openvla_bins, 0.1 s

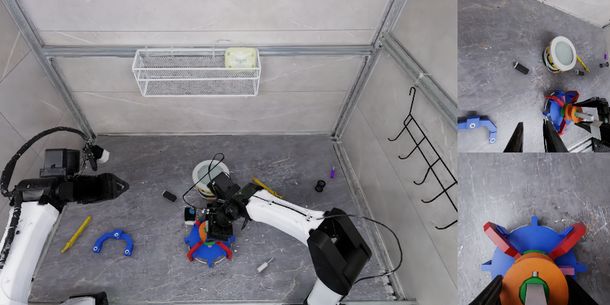R -62 244 821, -51 57 65, -5 -77 64, 62. L -311 101 751, 41 8 91, 89 -24 -38, 19. Camera 885, 0 -65 -76

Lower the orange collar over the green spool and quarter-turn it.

128 129 130 128 128 128 147 128 128 128 128 128 128 51
